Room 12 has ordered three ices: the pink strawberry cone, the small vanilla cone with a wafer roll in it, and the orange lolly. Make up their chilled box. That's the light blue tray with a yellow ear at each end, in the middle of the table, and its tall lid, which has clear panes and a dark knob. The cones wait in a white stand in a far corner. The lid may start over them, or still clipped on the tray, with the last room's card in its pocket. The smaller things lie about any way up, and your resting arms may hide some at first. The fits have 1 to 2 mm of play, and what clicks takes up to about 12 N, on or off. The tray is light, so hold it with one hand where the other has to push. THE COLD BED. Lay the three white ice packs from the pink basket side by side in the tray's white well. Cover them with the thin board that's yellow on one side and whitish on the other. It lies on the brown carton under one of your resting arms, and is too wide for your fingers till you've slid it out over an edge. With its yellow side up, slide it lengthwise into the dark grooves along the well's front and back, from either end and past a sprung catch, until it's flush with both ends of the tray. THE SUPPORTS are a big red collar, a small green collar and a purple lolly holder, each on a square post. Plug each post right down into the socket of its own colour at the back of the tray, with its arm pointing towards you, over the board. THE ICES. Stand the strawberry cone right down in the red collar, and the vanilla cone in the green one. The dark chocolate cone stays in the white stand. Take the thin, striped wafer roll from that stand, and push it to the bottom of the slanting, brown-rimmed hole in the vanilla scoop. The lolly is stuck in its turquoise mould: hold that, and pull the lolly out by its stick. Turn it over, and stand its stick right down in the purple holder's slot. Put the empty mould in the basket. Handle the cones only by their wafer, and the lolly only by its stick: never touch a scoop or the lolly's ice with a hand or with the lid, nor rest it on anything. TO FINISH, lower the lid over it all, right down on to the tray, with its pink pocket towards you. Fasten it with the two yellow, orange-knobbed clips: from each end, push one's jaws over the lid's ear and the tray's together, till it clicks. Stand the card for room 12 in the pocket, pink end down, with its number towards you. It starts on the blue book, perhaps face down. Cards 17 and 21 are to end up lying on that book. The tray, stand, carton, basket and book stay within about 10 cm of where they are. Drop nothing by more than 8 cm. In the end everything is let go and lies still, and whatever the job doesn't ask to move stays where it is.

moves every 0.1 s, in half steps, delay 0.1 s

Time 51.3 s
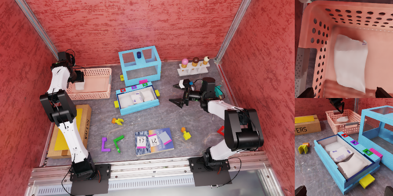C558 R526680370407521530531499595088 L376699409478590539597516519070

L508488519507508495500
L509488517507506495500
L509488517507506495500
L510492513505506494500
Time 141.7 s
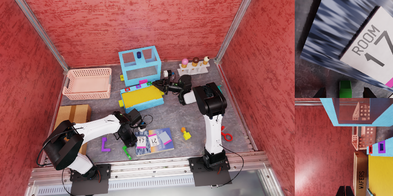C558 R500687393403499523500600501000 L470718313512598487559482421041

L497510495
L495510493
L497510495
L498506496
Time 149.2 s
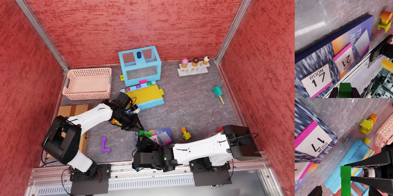C558 R487696311460562567433430525052 L486701325569569476571430504013

R475520506498494499500
R478520503498494499500
R479520501498494499500
R480520502498492499500
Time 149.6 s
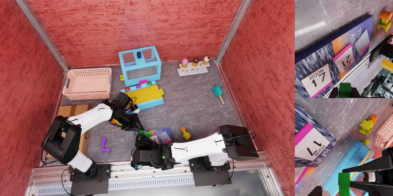C558 R485697313460562568433430524052 L486701325569569476571430504013

R481522505498494499500
R483520502500494497500
R484516498500492497500
R485512493497492498500
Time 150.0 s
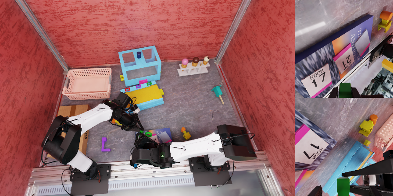C558 R484699314460562568433430524052 L486701325569569477571430504013

R488512493497494498500
R488510493497494498500
R489510494498494499500
R489508494
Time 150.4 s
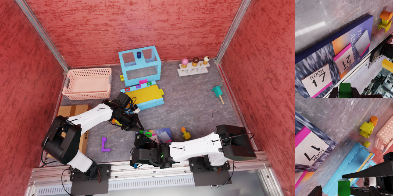C558 R484699314459562567432430524052 L486701325569569477572430504013

R493506497
R497504498
hold
hold
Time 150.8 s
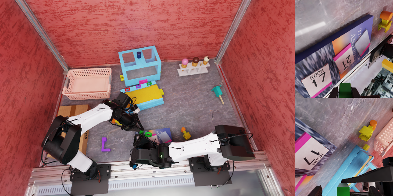C558 R482700313458562566432430523052 L486701325569569477572430504013

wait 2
R502502501501500498493
R500500500501500498493
R500500500501500498486
R500498500500502500486
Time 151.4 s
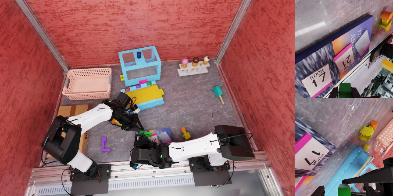C558 R483700313458563566432431523042 L486701325569569477572430504013

R500498500500502500486
R500498500500502500486
R502498501500502500486
R500496503500502500486
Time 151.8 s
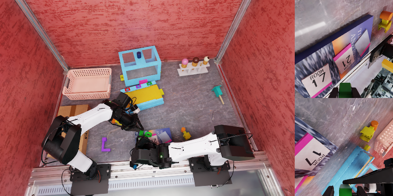C558 R483701313459563566431431523020 L486701325569569477572430504013

R499496502500502500488
R499496502499500502491
R498496499500500500492
R498496499500500500495
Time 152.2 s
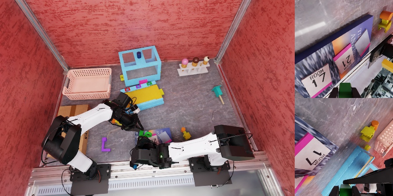C558 R483701313459563566431431523013 L486701325569569477572430504013

R498496499500500500495
hold
hold
hold
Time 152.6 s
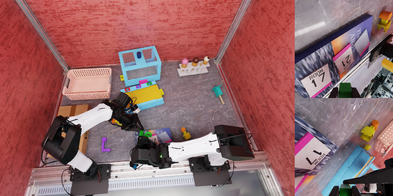C558 R483700313459563566431431523013 L486701325569569476571430504013

hold
L498502499500500500523
L498502499500500500523
L498502499500500500518
hold
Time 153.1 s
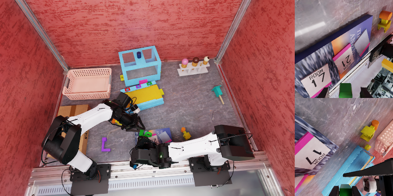C558 R483700313459563566431431523013 L486701325569569476571430504035

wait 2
L483488505
L468474511500498500500
L450454527506500499500
L440436539514502498500
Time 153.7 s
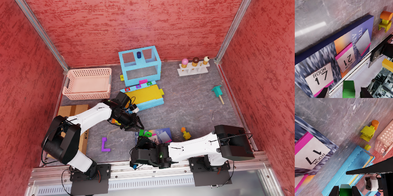C558 R483700313459563566431431523013 L483700327569569478572430504035

R500494513497508510490 L450444565538512494500
R503488525492516517490 L462462582557520492500
R506474556484534533490 L472482596573524492500
R510464580477546545490 L477488609582526491500
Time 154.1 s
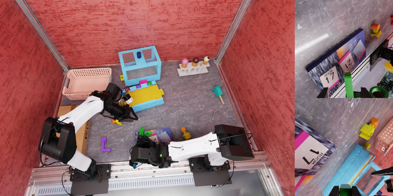C558 R483700317461563567435429529013 L476692338571570490569429485035

R510450603473558560490 L481488623587526490500
R507440613469562570490 L485486634591526488500
R504440623467564576490 L487486638592526487500
R503444628466562578490 L488482637595526487500
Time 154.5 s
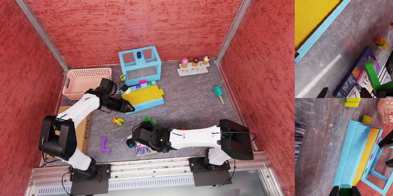C558 R487694337469561572470421554013 L472692355574567509562438452035

R502448632466562578490 L491476636597526485500
R499454635466560578490 L494468636596528482500
R499468635466558575490 L496464633596528482500
R501478634464558574490 L495460632596530482500
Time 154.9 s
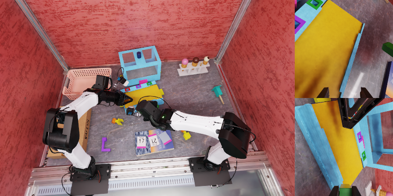C558 R490684362473560575520427566013 L469693374578556527554461425035

R502484629463558572490 L497458616589528484500
R500486628461560574490 L499456601582526484500
R502492622461560574490 L501458575567522487500
R506500617461562574490 L502462555553518488500
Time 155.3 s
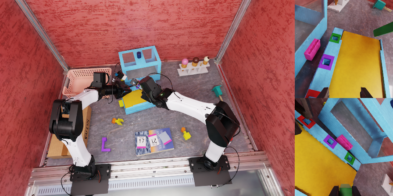C558 R492680387477562575563451560013 L467692389584540536545487411035

R507508603461560571490 L504466534537514492500
R506514592461560571490 L504472521525510494500
R503530564465548559490 L503480512517508495500
R499544543470540550490 L501486508511506496500
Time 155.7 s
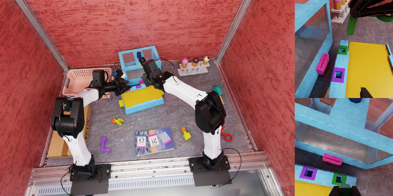C558 R495679406479565573590484540013 L468689393586535538541497409035

R496556515477524532490 L501490508509506495500
R490554503484512520490 L501490508507504495500
R491536498492506514490 L499492507507504495500
R493522497494502511490 L500496503
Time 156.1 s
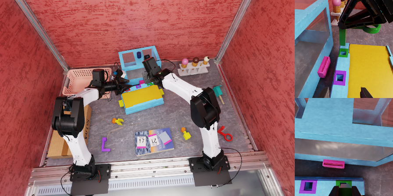C558 R495685408479569570595497531013 L468688394587532537539499408035

R494520498497502507490
R494516498497500507490
R494518498496500505490
R494518498
